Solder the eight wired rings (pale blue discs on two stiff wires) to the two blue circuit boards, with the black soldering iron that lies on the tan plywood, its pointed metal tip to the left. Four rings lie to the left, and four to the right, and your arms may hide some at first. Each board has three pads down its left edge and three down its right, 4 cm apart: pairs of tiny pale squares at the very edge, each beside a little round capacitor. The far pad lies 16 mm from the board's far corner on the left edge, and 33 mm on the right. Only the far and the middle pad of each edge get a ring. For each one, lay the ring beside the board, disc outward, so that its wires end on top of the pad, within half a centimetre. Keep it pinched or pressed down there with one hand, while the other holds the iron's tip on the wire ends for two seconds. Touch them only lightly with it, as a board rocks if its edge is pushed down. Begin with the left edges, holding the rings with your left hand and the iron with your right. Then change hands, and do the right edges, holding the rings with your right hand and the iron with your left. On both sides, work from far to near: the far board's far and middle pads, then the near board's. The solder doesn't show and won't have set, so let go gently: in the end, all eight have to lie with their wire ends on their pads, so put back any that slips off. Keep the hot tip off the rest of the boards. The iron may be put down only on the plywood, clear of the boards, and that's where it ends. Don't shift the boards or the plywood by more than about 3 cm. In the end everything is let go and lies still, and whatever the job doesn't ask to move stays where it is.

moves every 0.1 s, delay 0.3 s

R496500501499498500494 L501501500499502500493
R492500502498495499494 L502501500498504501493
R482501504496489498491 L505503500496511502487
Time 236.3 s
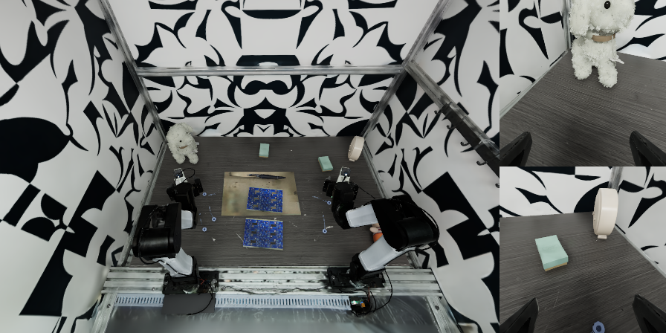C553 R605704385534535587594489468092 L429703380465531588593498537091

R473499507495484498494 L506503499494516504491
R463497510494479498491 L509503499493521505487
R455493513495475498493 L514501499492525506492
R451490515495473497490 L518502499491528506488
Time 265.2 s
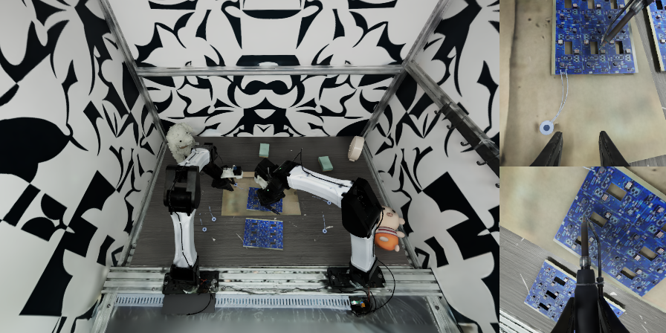C553 R516705351476597499587522545023 L483714377561578488488495401033

R499500497 L491498505504468500500
R500500497 L490498505504468500500
R500500497 L489498506504468500500
R500498499 L489498505504468500500
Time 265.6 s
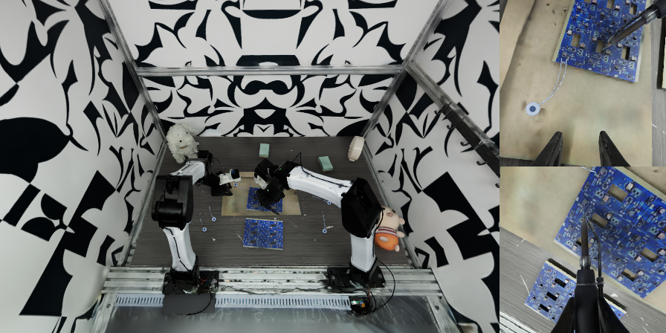C553 R516705351476597499587522545023 L481715371561579506517495402033

R499496501 L489498504504468500500
R499497501 L489497504504468500500
L490497503504468500500
L489496502504468500500
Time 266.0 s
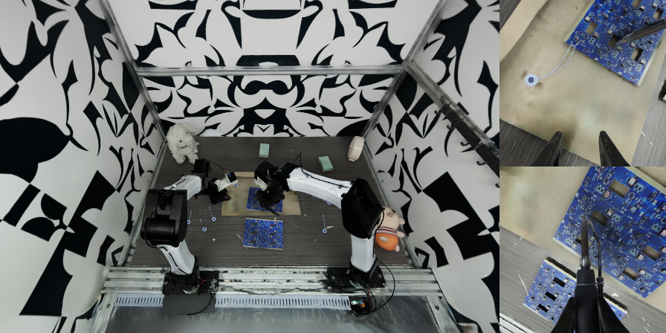C553 R516706350476597500587522545023 L478715366555580523545495411033

L489496502504468501500
L488496502505468501500
L487496502505467500500
L486497500504467500500
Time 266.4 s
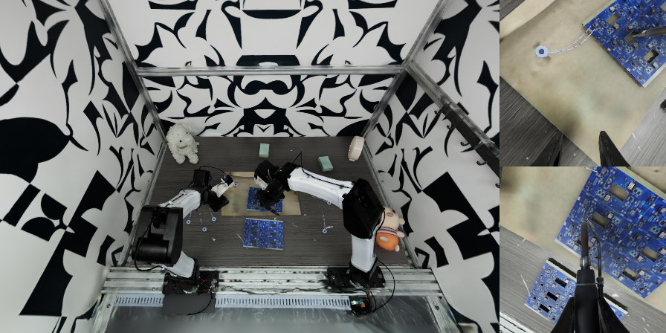C553 R516705351475597501586522545023 L475716361545582537569495427033

L485496500504466500500
L485496500504466500500
L485496498504466500500
L484496497504466500500
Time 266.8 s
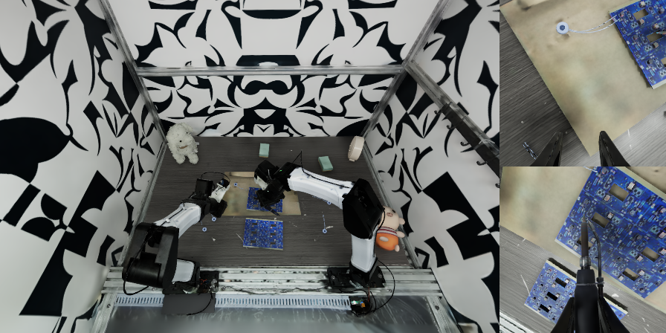C553 R516705351475597501586522545023 L473716355531582547586497449033

L483497496504465500500
L482498493503465500500
L481500490502465501500
L480502488501465501500
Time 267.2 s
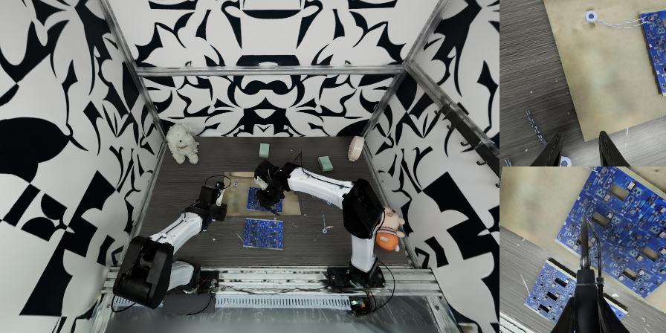C553 R516705351475597501586522545023 L471716351517582555597497475033

L480503487501464501500
L480506488501466501500
L481507489502470502500
L483506494502477502500
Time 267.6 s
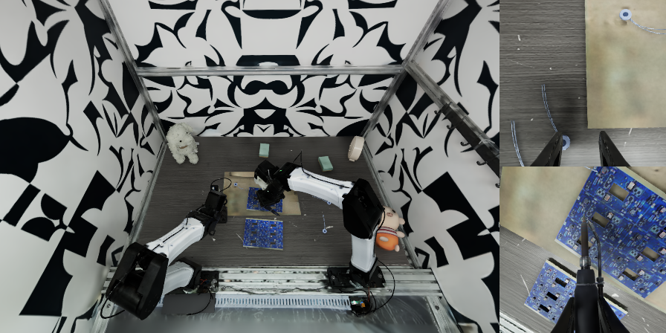C553 R516705351475597501586522545023 L469716346498582557600497507033

L486508497502483503500
L488510499502487503500
L492509500501491503500
L494508503502494503500
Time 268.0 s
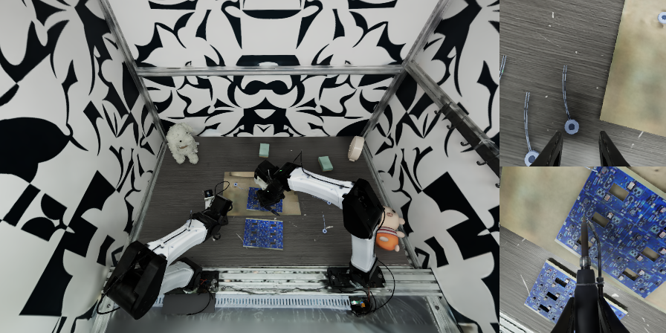C553 R516705351475597501586522545023 L467717343488582555596496527033

L496507506503496502500
L496505506503497502500
L497505507503497502500
L498504508503497502500
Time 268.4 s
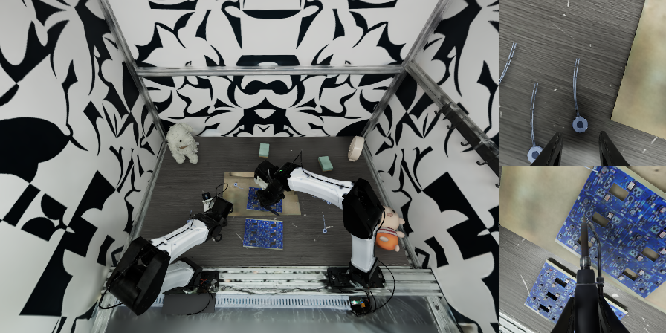C553 R516705351475597501586522545023 L465720341483583553594498533033

L498504507503498502500
L497503507503498502500
L497502507504498502500
L498501507504498502500
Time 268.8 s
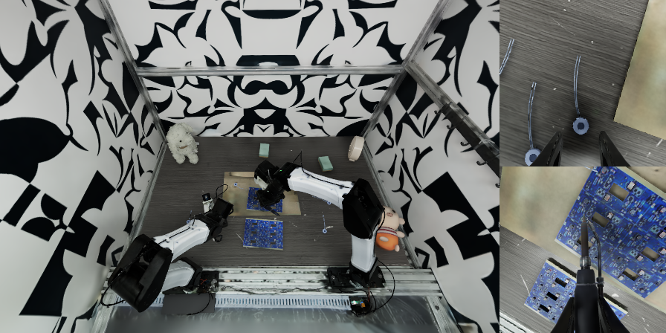C553 R516705351475597501586522545023 L465721341483583553594498534033

L498500507503498502500
L497500507503498503500
L497500507503498503500
L498499506503498502500
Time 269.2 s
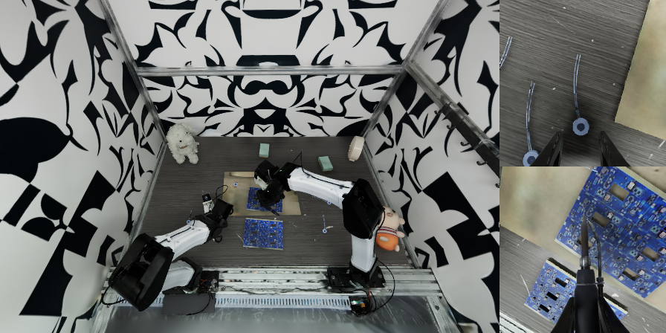C553 R516705351475597501586522545023 L465722341483583553594497534033

L499498505502498501500
L500498503
L500499502
L501498502
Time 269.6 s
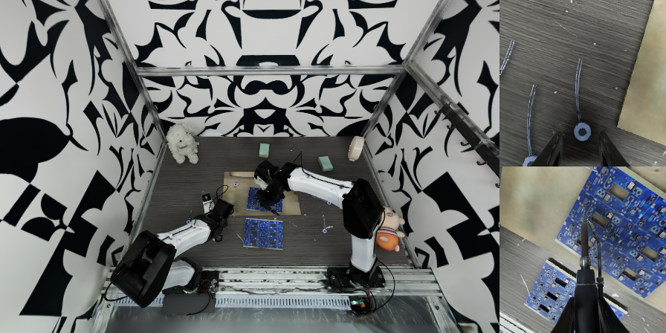C553 R516705351475597501586522545023 L464722343481582554594499535033

L502498502
L502498501
L502498501
L501498501
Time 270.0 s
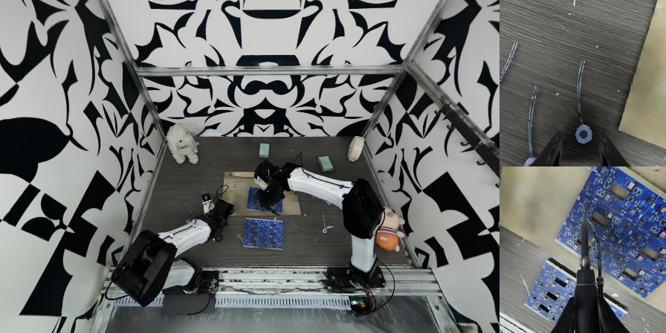C553 R516705351475597501586522545023 L464723343480581554593499536033

hold
hold
hold
hold
hold
